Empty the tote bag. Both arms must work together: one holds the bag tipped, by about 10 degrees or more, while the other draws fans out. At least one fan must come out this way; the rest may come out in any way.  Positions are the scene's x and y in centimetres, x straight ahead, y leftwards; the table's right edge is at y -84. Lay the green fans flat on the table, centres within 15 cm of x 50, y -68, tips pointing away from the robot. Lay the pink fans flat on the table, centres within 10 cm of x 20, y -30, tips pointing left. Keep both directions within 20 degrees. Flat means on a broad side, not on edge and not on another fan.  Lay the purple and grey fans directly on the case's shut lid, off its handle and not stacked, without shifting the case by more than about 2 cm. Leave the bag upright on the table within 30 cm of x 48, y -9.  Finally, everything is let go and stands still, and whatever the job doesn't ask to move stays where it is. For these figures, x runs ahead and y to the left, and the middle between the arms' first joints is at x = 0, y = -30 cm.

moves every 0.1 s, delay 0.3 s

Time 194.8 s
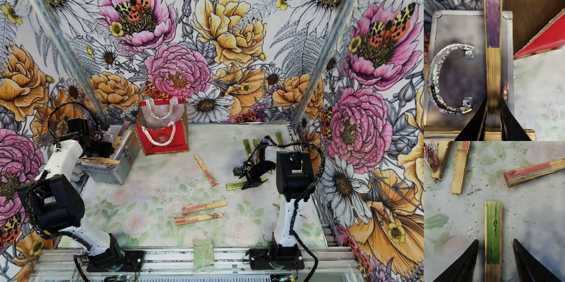C550 R535717364442581489478498598056 L386679386509584553599499486021

R499507493496501502492 L500498500
R499506493496501502492 L500498500
R499505494497501502492 L500498500
R498502497498501502492 L501498500
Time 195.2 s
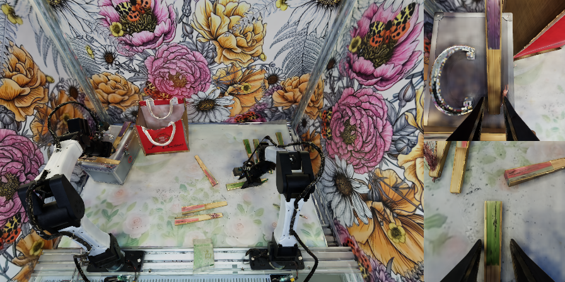C550 R535718364442581489478498598045 L386679387508584553599499486030

R498500499499501502492 L501498500
R499500500500500501492 L501498500
R500500500500500501492 L500498500
R500500500500500500492 L500498500
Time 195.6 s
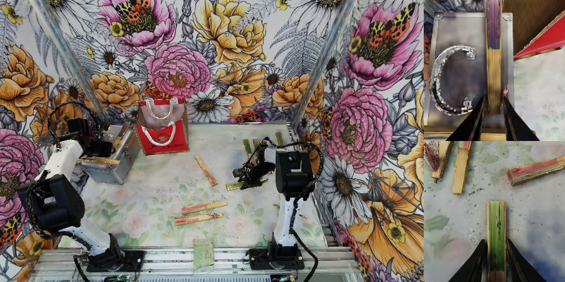C550 R535719362441580487479501598034 L386679387508584553599499486030

R500500500500500500492 L500498500
R500500500500500500495 L501498500
R500500500500500500495 L501498500
R500500500500500500506
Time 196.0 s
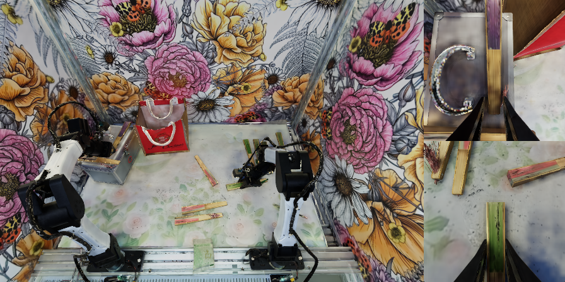C550 R534719362441579487479501598028 L386679387508584553599499486030

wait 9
R500482500 L500487500
R500463501 L500475500
R503453513500505500500 L502460498
R507447526502511500500 L504456494
